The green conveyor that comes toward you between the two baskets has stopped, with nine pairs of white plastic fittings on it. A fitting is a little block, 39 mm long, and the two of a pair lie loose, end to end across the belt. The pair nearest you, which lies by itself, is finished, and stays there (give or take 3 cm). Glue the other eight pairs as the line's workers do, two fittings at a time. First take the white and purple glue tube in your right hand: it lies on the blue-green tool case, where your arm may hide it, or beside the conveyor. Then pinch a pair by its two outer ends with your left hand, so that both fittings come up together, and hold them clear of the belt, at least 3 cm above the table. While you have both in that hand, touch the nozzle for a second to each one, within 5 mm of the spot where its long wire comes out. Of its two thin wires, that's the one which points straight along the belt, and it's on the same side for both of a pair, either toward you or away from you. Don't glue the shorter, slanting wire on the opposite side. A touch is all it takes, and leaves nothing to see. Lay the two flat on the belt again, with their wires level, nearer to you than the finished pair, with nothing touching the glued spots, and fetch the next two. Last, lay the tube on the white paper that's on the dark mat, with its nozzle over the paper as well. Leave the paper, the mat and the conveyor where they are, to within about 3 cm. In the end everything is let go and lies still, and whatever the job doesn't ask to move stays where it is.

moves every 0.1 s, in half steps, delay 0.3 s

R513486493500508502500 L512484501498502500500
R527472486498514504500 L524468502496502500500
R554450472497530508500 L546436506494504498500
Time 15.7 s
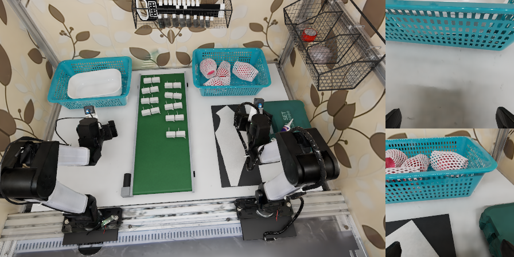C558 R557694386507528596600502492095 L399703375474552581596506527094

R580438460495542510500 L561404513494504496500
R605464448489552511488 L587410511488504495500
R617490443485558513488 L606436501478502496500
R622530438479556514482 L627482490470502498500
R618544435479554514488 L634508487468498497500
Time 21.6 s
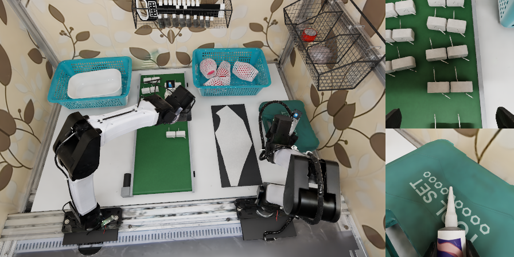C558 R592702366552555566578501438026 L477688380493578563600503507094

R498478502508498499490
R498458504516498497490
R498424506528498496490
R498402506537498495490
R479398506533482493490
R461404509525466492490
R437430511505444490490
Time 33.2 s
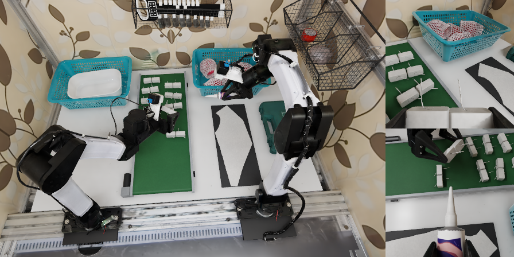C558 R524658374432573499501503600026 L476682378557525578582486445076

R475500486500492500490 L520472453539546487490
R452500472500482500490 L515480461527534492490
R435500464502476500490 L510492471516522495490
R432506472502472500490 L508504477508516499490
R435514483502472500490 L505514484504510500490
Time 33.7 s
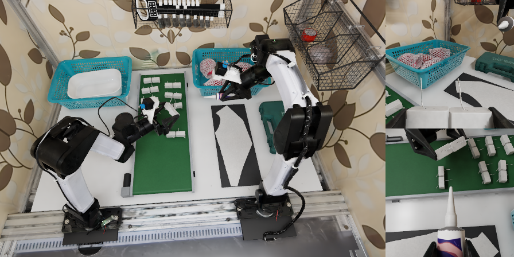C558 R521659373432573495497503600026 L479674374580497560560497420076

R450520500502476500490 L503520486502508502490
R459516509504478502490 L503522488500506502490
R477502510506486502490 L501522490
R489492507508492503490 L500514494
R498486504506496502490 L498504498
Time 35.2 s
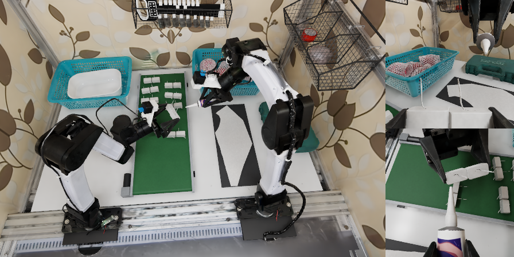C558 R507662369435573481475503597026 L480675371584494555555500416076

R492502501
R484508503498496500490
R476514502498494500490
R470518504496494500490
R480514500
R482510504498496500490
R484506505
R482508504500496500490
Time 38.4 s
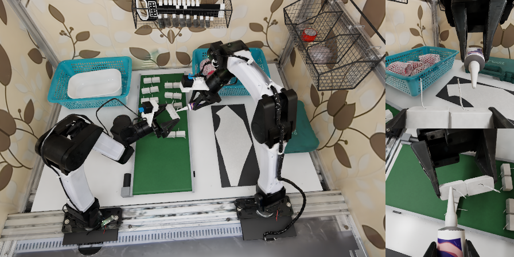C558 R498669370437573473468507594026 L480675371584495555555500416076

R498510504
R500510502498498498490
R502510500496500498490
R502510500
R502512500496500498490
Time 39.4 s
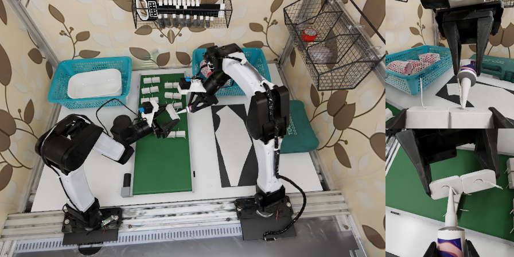C558 R496674372439573469468513594026 L480675371584496555555499416076

L502496500
L502494500
L502494500
L502494500
L502494500
L500494500
L500494500
L500494502
L500494500
L500496500
R502502498 L502496500
L500496500
L500496502
L500496502
L500496500
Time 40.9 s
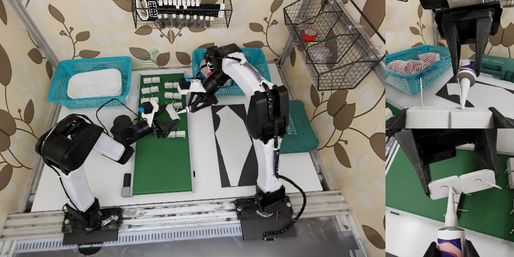C558 R496675372439573469468513594026 L480676371584496555555499416076

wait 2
L500496500
hold
R504480496506500502490
R505460492512500505490
R507426487521500508490
R512392481531500513490
R500398500533500515490
R486420523529498514490 L502510500
R479468540517498511490 L500512500
R476510542505498506490 L500512500
R479542532494498501490 L500512502
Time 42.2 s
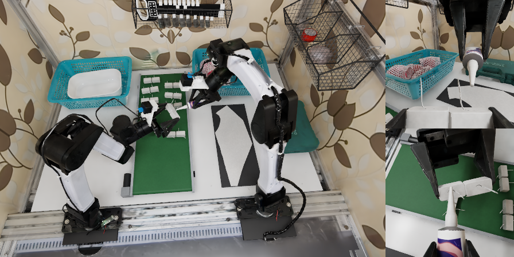C558 R497663372437574478467501595026 L480674371584493554555501416076

R482546527492498501490 L500510500
R487518517 L500508500
R489494511505498506490 L500504500
R491478507509498507490
R491478507509498507490
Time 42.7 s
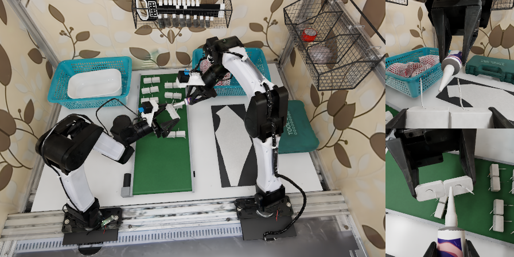C558 R494671378438574474467506594026 L480675371584494555555500416076

R492480505507498507490
R492482503507498507490
R492484503505498506490
R494488501505498506490
R494488501505500506490
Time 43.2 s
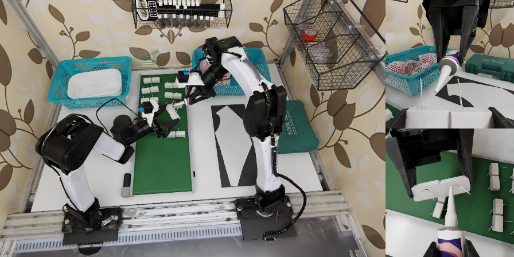C558 R494670378438574475467505594026 L480675371584495555555499416076

R496490502503500506490
R496490500
R498492498
R500492496
R500494496
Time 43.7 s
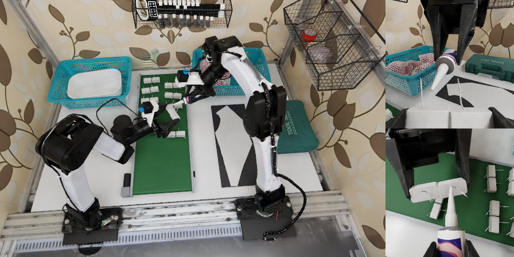C558 R493670379437574476467502594026 L480675371584495555555499416076

R502494498
hold
hold
hold
hold
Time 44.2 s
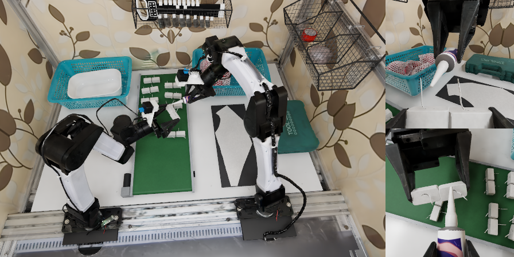C558 R493669379436573476467501594026 L480675371584495555555499416076

R498504504
R496508506
R493514507498500498490
R491518511
R491524511496498498490
R491530511494498496490
R491536511492500495490
R493540507490500495490
R494540505490500495490
R494542505490500495490
R494546505489500493490
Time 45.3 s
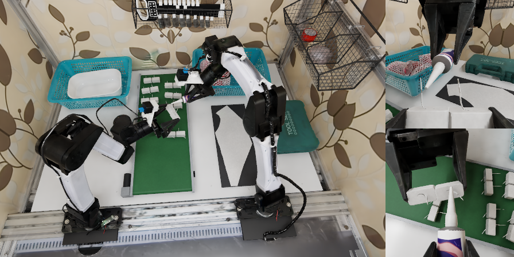C558 R493669380435573476466501594026 L480675371584495555555500416076

R494544505489500493490
R494540503490500495490
R496532504492500495490
R496528504492500495490
R496528502492500495490
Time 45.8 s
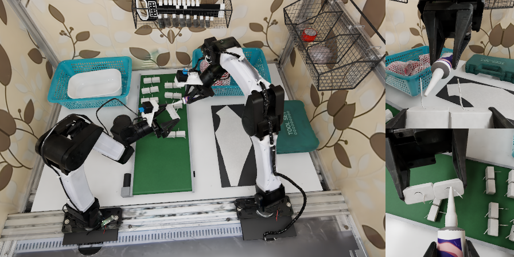C558 R492672380436573475466503594026 L480675371584495555555500416076

R496528502492500495490
R496524502494500496490
R498514502
R500506502
hold
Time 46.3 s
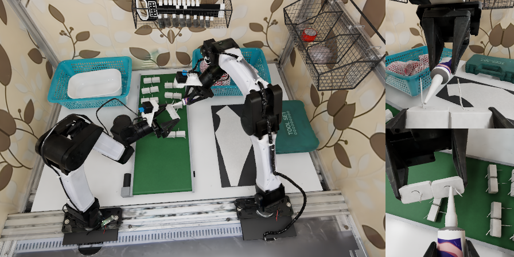C558 R492674380437573473466506594026 L480675371584495555555499416076

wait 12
R502484496504500502490
R504468494508500503490
R507434489517500507490
R509404483525500510490
R545392488527500512490
R579394494525502514490 L500506500
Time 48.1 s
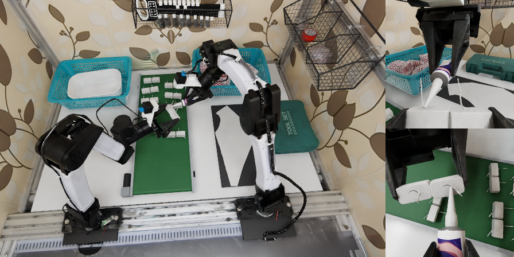C558 R492675381437573473466506594026 L480675371583495555555499417076

R617422490509520509490 L502510500
R644446486500538506490 L502510500
R633460469492546503490 L502514498490494503490
R607460465494546503490 L502516496484488505490
R574462476498538506490 L503522488471474508490
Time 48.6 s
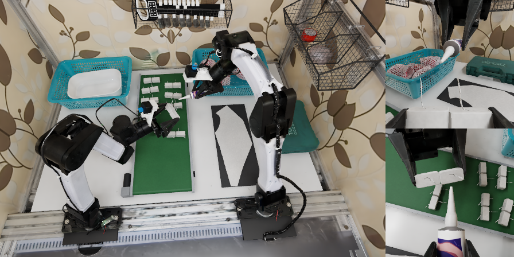C558 R503664380435574483472497596026 L480674371583493555555501417076

R554470482500532506490 L503532484461462511490
R531478493501520506490 L499546484449448514490
R518480497504514504490 L493560489440438519490
R508478499508508505490 L485576493432430522490
R506478497508506505490 L476584494428424526490
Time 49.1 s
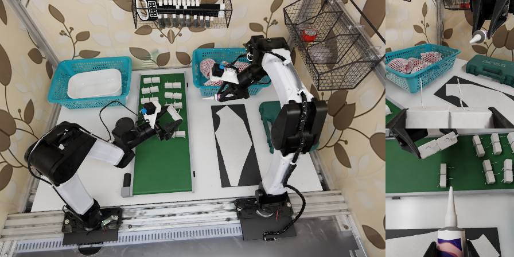C558 R522661374434575494496505600026 L483672367579499562561494421076

R506478497507504507490 L472582498430422526490
R506476497509502507490 L470576496432422526490
R504476496507502507490 L465576487433422529490
R500482498505502506490 L460574479433422531490
R496492498 L456586474437426535490
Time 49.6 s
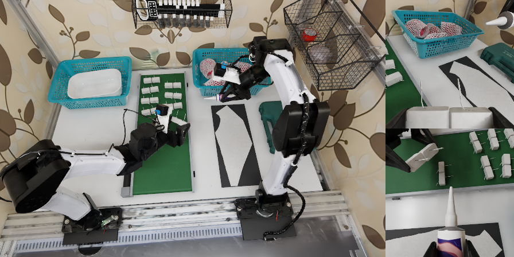C558 R523661374434575496500506600026 L487677361555530578584477450076

R496498500 L448604470439432539490
L435628466450448546490
L427632466462464547490
L430622472472476544490
L444606479481484541490
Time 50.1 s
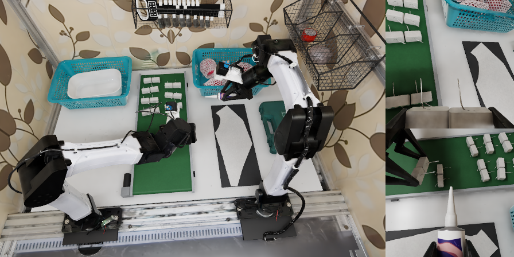C558 R524658374432573499501503600026 L489684358522562575596475493076

L457582486487490533490
L463566491492492529490
L468550493496494524490
L468546493496496524490
L470540494496496522490
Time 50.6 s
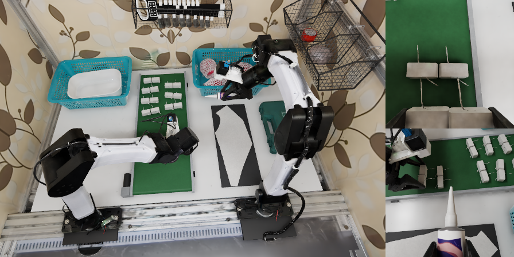C558 R524658374432573499501503600026 L482702354502577564600492506076

L472534496498496520490
L472530496498496520490
L472528496499496518490
L472526496499496518490
L472526496499496518490
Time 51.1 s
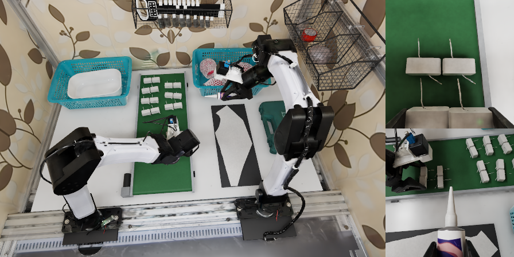C558 R524658374432573499501503600026 L482705354500577563600495506076

L474524496499496518490
L480516496499496512490
L488506497501498506490
L496500498
hold
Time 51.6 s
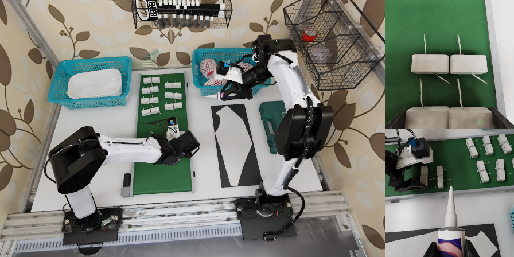C558 R524658374432573499501503600026 L479708353495578563600501507076

hold
L502496500
hold
L502496500
L504496500
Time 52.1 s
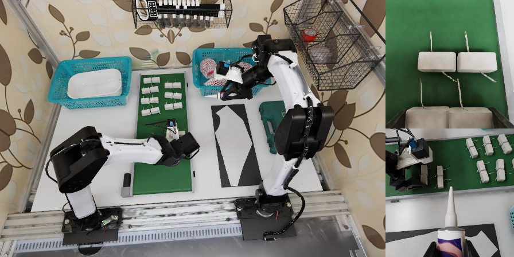C558 R524658374432573499501503600026 L478709353492577563600503508076

L504496500
L504496502
L504496502
L502496502500500498519
L502496502500500500519
L502496500500500500514
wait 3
L502476500502500494500
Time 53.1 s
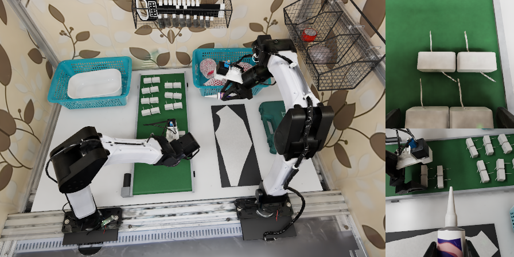C558 R524658374432573499501503600026 L478708353492577563600503508093

L502456502505500488500
L502422504512500479500
L500402504514500473500
L475410534514494477500
L452428566511490485500
L425466606506484497500
L415488629504484504500
L422492642502486504500
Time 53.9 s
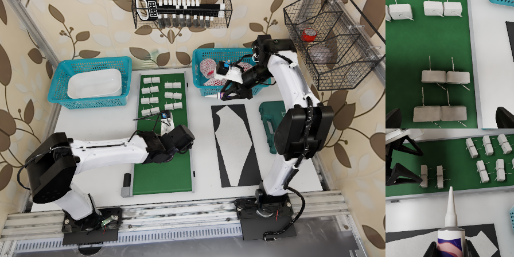C558 R524658374432573499501503600026 L478691356502571570599487510093

L431496649502490504500
L443516634498494506500
L448532618495498508500
L471548582491504507500
L485556557490508505500
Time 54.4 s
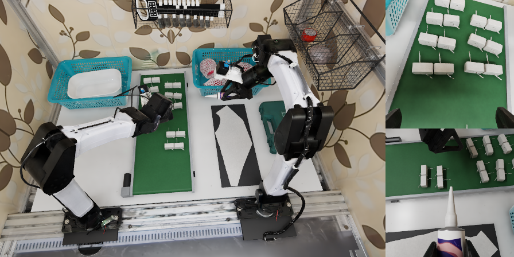C558 R524658374432573499501503600026 L457687382487569571595489528093

L501540532492510503500
L510522521496510500500
L513508517498508496500
L511506517500506496500
L509506517500504496500
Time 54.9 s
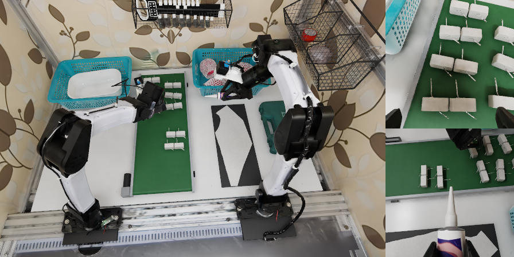C558 R524658374432573499501503600026 L449694394482572567595496530093

L507508515
L507508513
L505508506
L504504504
hold
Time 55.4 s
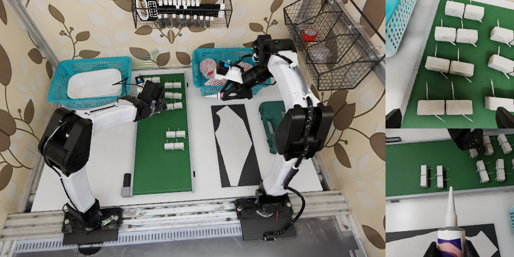C558 R524658374432573499501503600026 L451695395484572568596495529093

hold
hold
hold
hold
L496516502496500504500
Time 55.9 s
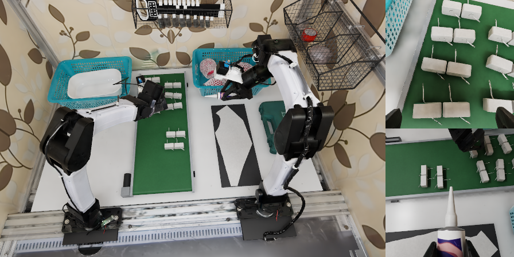C558 R524658374432573499501503600026 L451695396485572568596494528093

L494532505492500505500
L494546505489500507500
L492548501489500507500
L494534498492500505500
L498524496494500503500
L498518496
L498520496494500501500
